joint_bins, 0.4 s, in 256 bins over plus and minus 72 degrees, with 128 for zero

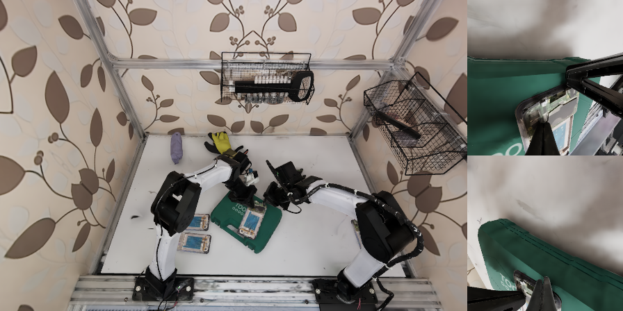R joints 30 98 58 -22 -17 62, 311 -60 72, 23 49 -84, -38 -75 -54, 0. L joints -35 118 87 -55 33 -9, 285 0 75, -24 -51 -83, -37 -74 56, 0. Camera -135 62 899, 63 1 -77, 1 -100 -1

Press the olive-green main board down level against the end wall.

129 126 126 128 129 129 0 128 128 128 128 128 128 0
